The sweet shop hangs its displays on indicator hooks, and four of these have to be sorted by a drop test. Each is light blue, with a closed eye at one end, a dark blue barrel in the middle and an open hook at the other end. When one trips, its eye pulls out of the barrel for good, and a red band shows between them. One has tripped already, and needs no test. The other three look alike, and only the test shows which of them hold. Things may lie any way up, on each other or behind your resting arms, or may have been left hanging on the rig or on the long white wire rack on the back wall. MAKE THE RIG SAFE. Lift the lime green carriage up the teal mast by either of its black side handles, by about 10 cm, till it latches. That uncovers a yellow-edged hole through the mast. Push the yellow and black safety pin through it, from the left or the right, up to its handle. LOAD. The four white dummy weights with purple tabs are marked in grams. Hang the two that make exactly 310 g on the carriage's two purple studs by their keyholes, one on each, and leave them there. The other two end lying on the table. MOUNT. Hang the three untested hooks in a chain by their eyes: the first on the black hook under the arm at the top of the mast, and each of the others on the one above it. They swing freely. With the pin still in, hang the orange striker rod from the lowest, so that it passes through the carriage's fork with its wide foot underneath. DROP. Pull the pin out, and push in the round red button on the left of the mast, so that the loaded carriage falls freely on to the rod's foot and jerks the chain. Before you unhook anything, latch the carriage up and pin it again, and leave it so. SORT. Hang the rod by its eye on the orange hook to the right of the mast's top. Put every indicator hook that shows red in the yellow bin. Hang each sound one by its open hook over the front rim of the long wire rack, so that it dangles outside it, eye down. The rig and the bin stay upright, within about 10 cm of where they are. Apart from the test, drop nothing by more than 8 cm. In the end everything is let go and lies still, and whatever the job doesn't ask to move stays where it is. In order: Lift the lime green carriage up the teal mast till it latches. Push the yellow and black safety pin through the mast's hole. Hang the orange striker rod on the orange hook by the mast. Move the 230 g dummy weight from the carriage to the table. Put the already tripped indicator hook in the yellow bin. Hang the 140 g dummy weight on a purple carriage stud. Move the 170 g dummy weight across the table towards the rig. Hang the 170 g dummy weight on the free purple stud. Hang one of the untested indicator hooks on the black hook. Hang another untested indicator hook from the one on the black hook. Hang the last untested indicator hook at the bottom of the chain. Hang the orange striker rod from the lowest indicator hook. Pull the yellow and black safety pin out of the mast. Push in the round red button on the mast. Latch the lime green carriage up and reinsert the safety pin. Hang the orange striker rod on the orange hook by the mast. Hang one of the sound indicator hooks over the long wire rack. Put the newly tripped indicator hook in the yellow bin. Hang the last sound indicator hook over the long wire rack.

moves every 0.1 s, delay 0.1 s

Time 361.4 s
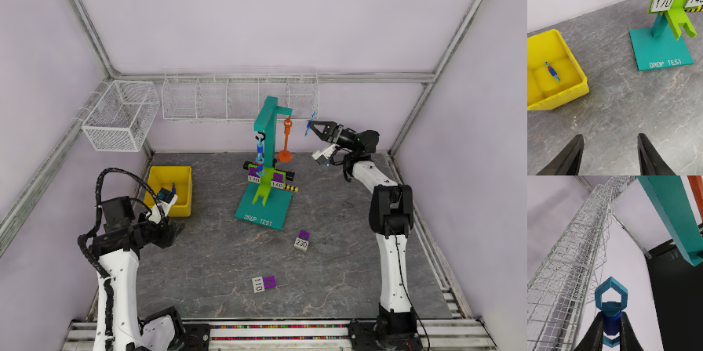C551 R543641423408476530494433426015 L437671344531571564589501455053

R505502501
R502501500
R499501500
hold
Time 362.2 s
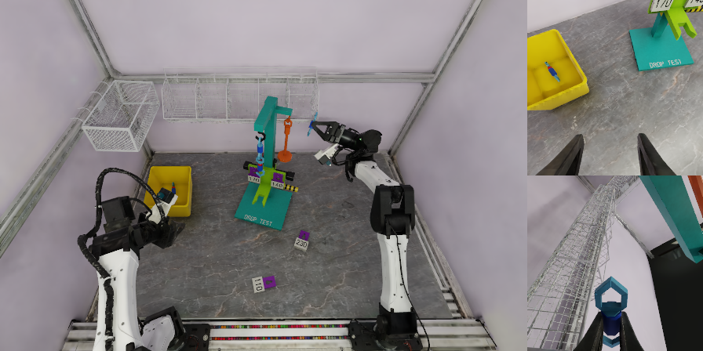C551 R545642424408477530493432427015 L437671344531571564589501455053

R498508509
R498511511
R499512511
R499510510
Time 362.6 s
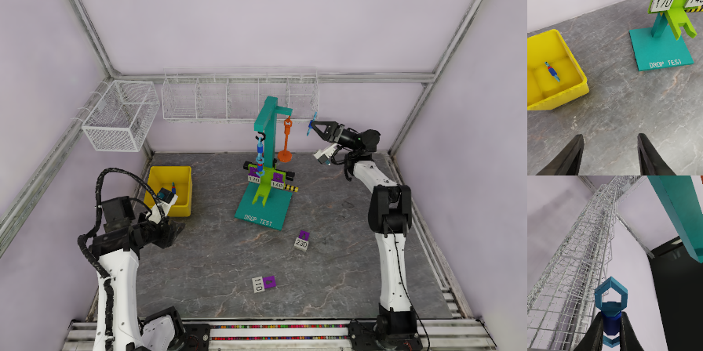C551 R545644427408476530494432427015 L437671344531571564589501455053

R499509508
R499508506
R499508505
R499509505
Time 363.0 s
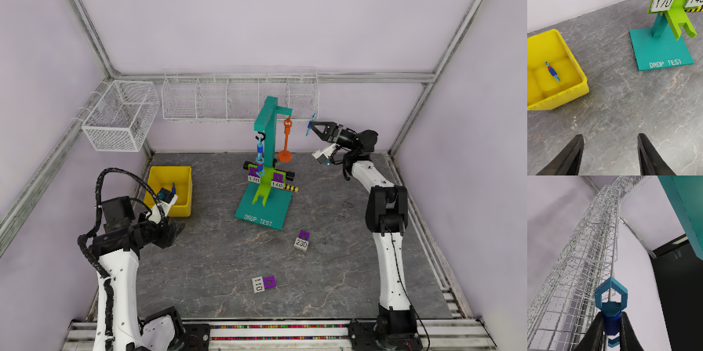C551 R545646429408476530494432427015 L437671344531571564589501455053

R499507504
R499505503
R499503502
hold
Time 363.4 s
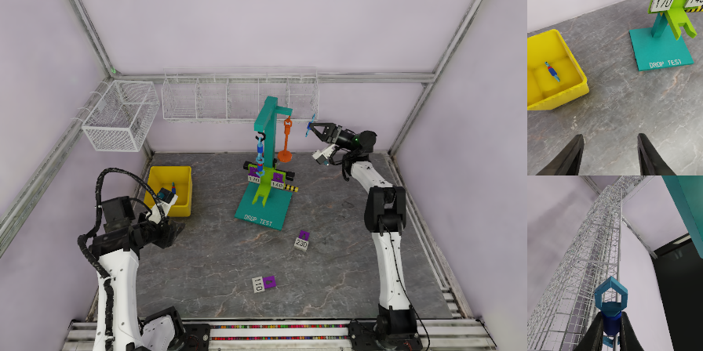C551 R545648429408477530494432427015 L437671344531571564589501455053

R499502501
R499502501
R499502501
hold
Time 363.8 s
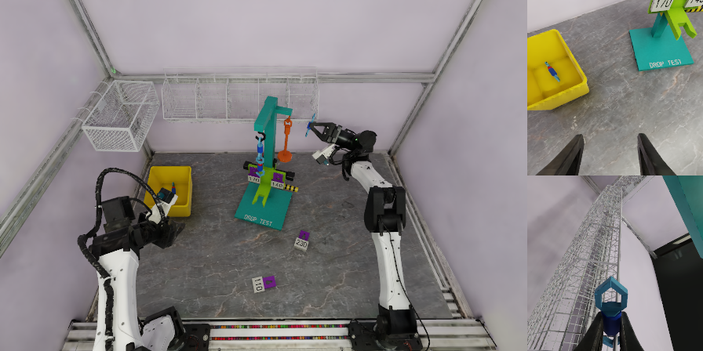C551 R545648430408477530494432427015 L437671344531571564589501455053

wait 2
R501501499
R501502497502500500490
R500505497
R500507497500500500490
R500508498
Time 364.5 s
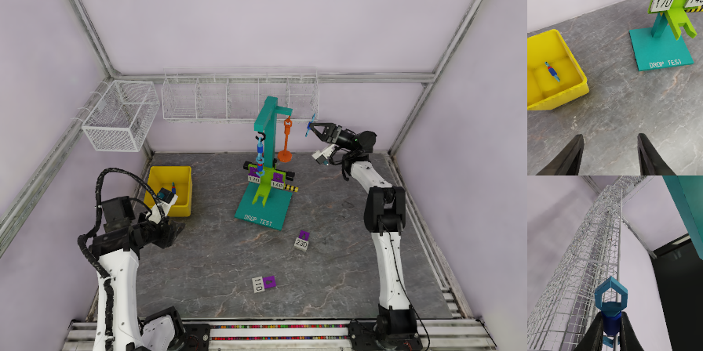C551 R545648429408476530494432426015 L437671344531571564589501455053

R500508499
R500503498
R500502498
R500502498
R500503498
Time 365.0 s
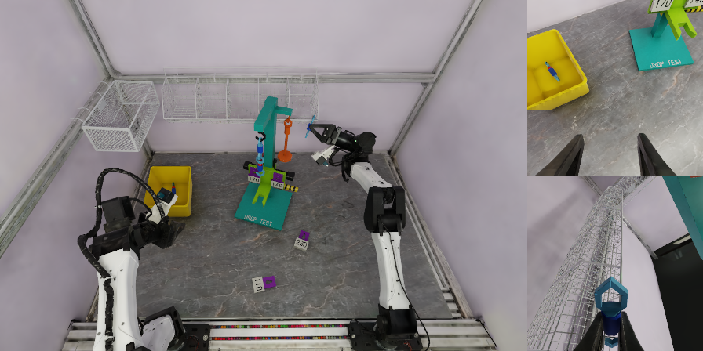C551 R545650429408476530494432427015 L437671344531571564589501455053

R500502498
R500502499
hold
hold
